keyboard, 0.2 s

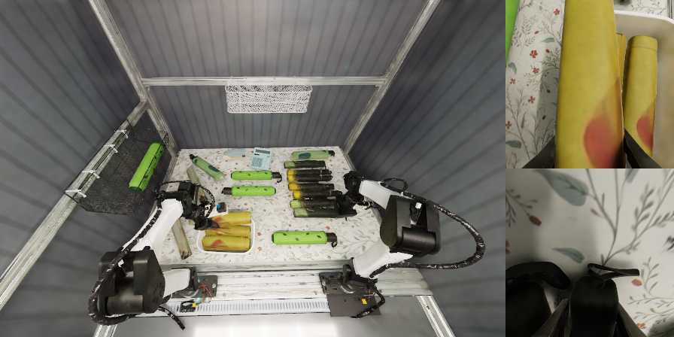R 416 772 344, -2 100 -2, 1 -2 -100, 39. L -163 687 273, 57 82 6, 11 0 -99, 44. Camera 795, -1 77 63, 100 1 0

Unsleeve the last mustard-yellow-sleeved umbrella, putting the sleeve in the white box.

R> x39 L> r4 s4 x44
